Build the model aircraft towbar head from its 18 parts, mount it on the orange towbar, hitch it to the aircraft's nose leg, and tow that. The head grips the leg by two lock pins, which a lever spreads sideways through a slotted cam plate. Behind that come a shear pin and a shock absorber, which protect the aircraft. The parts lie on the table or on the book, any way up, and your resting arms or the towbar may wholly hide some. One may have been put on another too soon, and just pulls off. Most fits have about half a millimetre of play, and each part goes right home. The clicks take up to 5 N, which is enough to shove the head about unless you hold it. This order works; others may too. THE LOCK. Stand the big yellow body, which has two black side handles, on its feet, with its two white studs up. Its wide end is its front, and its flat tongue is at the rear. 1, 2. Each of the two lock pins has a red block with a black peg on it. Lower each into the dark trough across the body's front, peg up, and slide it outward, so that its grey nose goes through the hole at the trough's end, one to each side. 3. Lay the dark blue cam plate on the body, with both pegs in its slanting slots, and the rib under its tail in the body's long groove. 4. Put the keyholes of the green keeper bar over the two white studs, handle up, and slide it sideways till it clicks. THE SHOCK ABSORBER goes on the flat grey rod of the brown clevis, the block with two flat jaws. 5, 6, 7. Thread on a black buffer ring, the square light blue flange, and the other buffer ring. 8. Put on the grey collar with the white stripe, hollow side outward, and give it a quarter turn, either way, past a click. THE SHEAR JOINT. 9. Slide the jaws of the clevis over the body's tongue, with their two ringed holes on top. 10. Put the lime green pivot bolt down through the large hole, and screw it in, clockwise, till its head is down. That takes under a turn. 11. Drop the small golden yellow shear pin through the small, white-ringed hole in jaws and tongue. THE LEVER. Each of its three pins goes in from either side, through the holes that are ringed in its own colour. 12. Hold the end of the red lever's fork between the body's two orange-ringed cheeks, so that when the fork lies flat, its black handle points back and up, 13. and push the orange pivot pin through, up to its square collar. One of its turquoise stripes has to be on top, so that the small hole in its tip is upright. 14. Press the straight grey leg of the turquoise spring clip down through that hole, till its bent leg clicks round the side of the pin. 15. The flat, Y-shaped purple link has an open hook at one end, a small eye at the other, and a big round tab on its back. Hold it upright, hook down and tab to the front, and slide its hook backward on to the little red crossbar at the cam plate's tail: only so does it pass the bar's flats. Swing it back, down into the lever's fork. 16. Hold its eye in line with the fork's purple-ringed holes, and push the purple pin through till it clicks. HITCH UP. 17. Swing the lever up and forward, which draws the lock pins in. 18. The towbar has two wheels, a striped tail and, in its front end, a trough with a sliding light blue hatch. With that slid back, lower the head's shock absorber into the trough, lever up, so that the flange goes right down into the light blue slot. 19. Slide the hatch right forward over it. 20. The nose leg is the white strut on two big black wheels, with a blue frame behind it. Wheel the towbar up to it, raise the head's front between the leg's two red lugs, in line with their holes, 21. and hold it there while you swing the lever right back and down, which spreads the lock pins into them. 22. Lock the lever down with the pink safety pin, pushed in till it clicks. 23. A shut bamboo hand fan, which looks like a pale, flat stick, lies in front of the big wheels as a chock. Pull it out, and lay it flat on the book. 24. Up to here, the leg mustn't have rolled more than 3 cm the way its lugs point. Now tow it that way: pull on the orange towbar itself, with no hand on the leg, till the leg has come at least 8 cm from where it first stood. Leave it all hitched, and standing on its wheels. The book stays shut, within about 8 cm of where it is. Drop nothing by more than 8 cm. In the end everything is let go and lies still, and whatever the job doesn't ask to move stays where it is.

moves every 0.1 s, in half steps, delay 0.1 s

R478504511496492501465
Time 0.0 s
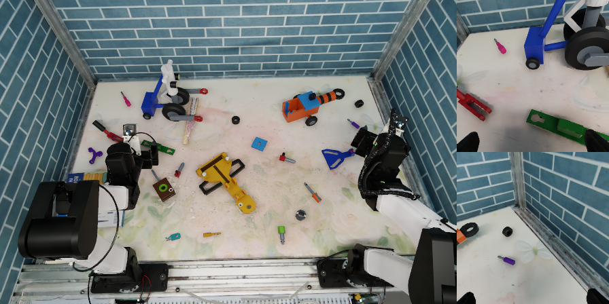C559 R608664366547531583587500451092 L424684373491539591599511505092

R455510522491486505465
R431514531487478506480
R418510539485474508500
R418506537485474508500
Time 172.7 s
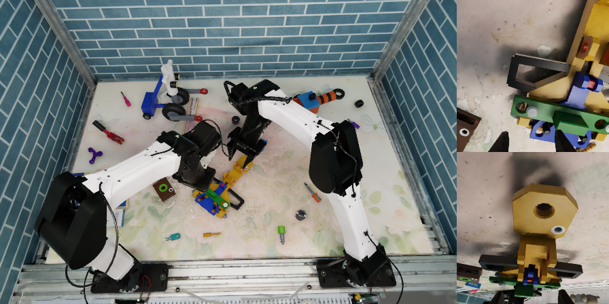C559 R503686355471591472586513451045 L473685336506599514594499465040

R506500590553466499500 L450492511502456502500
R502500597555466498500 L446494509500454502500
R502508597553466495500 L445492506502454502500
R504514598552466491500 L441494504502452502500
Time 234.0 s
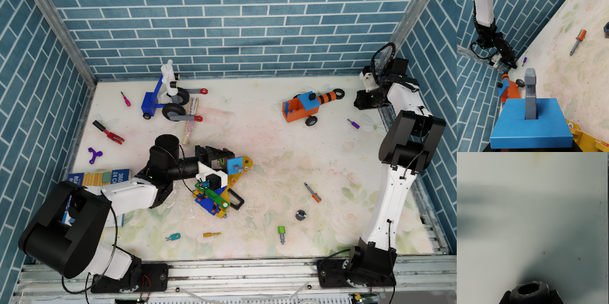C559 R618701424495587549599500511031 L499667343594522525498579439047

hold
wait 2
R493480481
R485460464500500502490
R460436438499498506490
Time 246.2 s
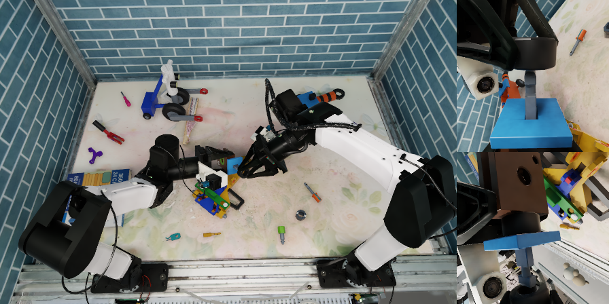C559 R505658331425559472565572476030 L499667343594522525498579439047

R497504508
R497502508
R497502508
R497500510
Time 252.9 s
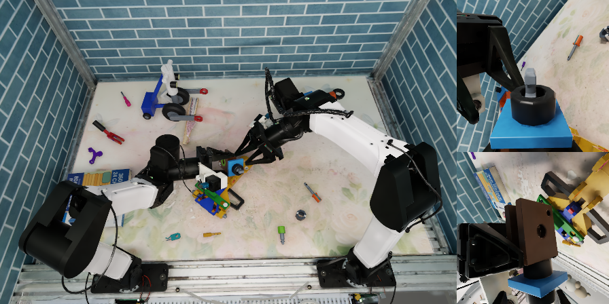C559 R506658344424561478565573477040 L500667341595521521496579439047

R575494458493490489500 L492504515502490502490
R564502432503486482500 L492504515502490502490
R553512410514480476500 L494504513500490502490
R557524399521478469500 L494504511500492502490
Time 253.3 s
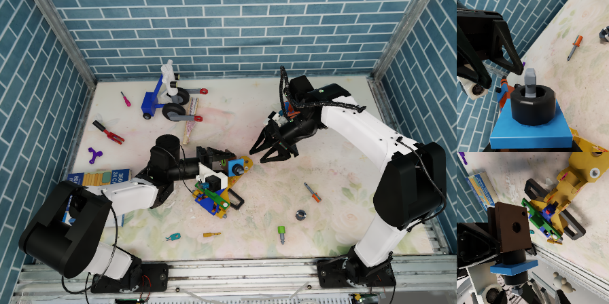C559 R516661342429567478571568481040 L500667342595521523497579439047

R555534397523476465500 L495502507
R557546407525478463500 L497502504
R560552420527480463500
R562554430531482464500
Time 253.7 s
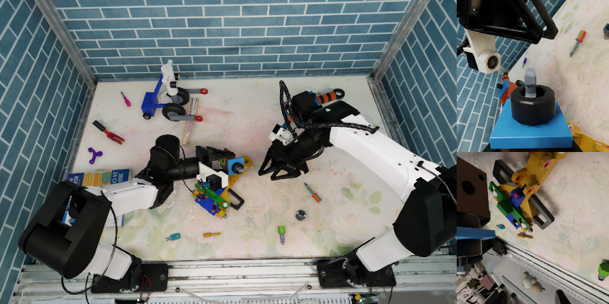C559 R523668328446582483583555500040 L500667343594522525498579439047

R563552438533482464500
R564552444535482465500
R567554451535484465500
R571554457537484465500
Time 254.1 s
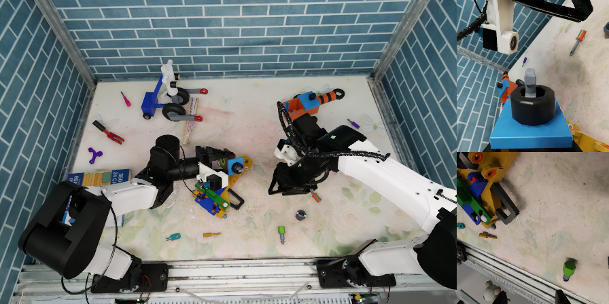C559 R530675321461592496590540517040 L500667343594522525498579439047

R574554462537486465500
R575554470539486467500
R572550476537488469500
R559538482528490474500
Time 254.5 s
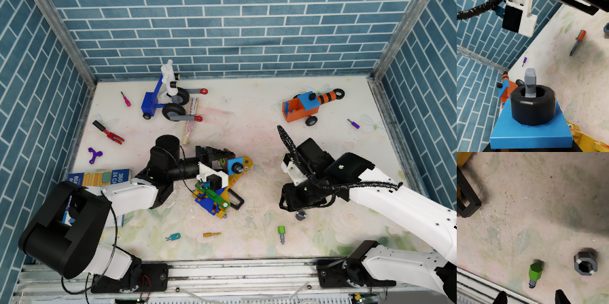C559 R539683317473596512593523529040 L500667343594522525498579439047

R552532487523492477500
R548530489521492479500
R549530485519494480500
R545526484517494482500
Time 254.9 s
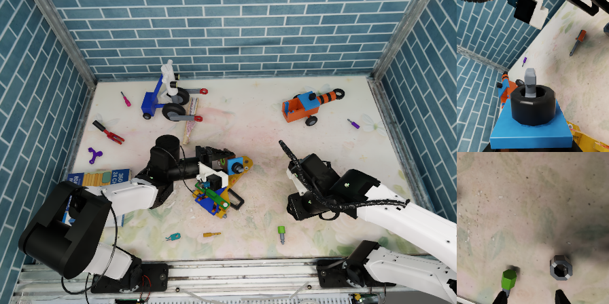C559 R543686317480595522594512533040 L500667343594522525498579439047

R538522485512494486500
R534522485510494485500
R534522485508494485500
R535522483508494487500
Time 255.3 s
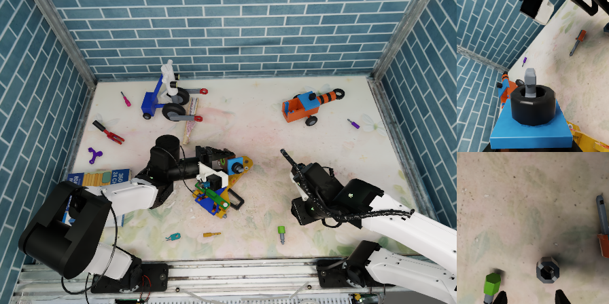C559 R545688317483594528593507535040 L500667343594522525498579439047

R537522483508496487500
R533520482506496489500
R527516484502496488500
R522514485499496490500
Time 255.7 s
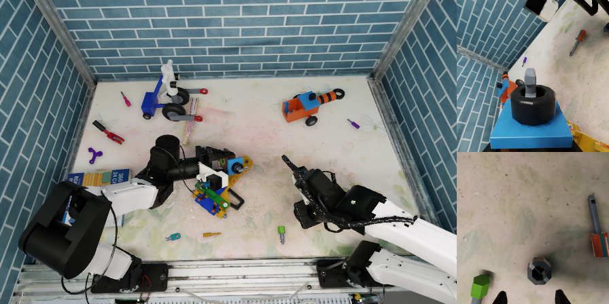C559 R547689317485593532593503536040 L500667343594522525498579439048

R521514483499498492500
R521514483497498492500
R521514481497498492500
R519512482497498494500
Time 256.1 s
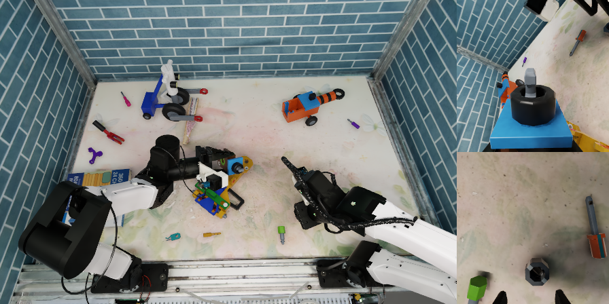C559 R548689316486593533593501537040 L500667343594522525498579439048

R516508486497498495500
R512506490497498495500
R507504493
R505504497
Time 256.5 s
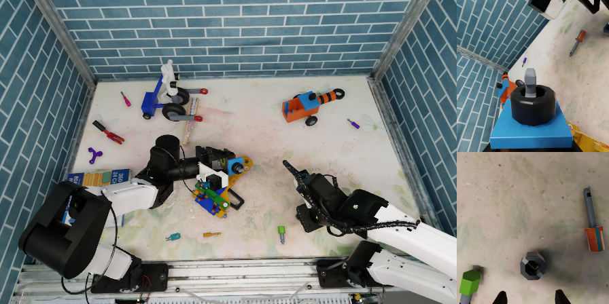C559 R550690315487594532593500537040 L500667343594522525498579439048

hold
hold
hold
hold
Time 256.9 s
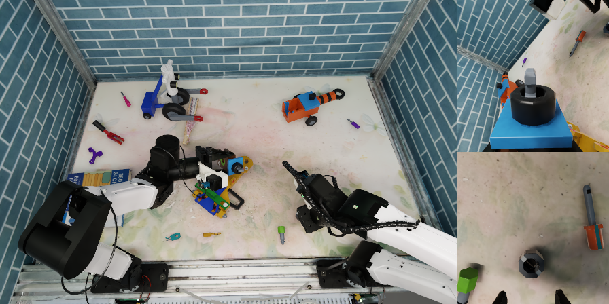C559 R550690315488594532593499538040 L500667343594522525498579439048

R497518506500502500511
R497534510500502500511
R494542513500502502506
R489530519
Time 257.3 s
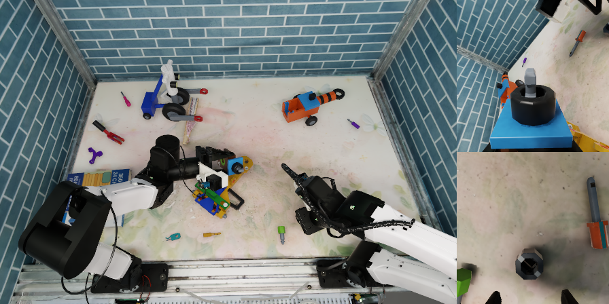C559 R551696314491595529593497538050 L500667343594522525498579439048

R484518524507502509500
R481512524507502509500
R483512520505500507500
R484506516505500507500
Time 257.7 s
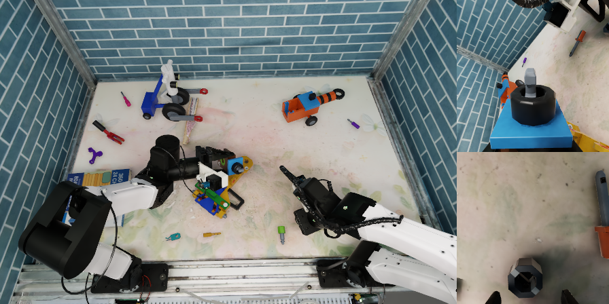C559 R551699315491595530593497537050 L500667343594522525498579439048

R486506514505500507500
R488510514503502506500
R488514512503502506500
R490512513503502506500
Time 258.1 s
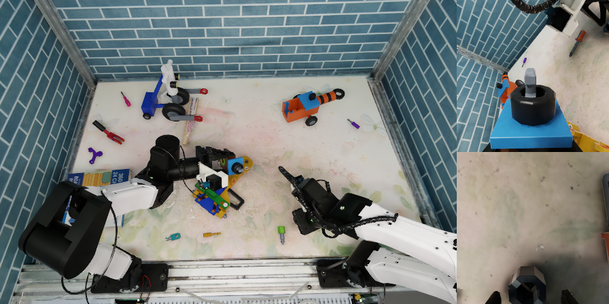C559 R550702316490595530593497537050 L500667343594522525498579439048

R488504512503500506500
R488498512503500506500
R488496510503500506500
R489496509501502506500
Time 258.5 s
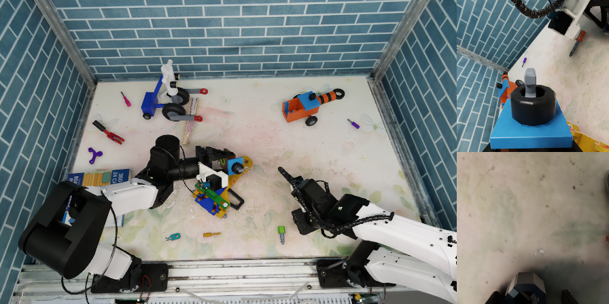C559 R550702317490595531593497538050 L500667343594522525498579439048

R489498509501502506500
R491498507
R491498505
R494496503
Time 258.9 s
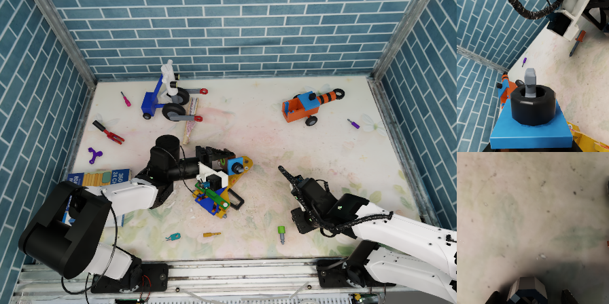C559 R549702317489594531593499537050 L500667343594522525498579439048

R496498501
hold
hold
R500498500500500500464
